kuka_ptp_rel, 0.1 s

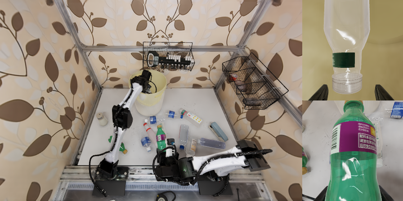R joints 97 81 51 -38 53 82, 100 -5 153, 77 31 -56, 19 -94 -27, 58. L joints -21 143 149 -66 -13 115, 562 124 164, 53 4 -85, -62 69 -36, 63. Camera -132 56 891, 63 1 -78, 0 -100 -1

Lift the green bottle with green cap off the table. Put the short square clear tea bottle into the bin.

R: GRIP(47.6)
L: PTP_REL {A1 -0.39, A2 -2.77, A3 -2.67, A4 2.64, A5 -0.42, A6 -3.22}
L: GRIP(64.3)
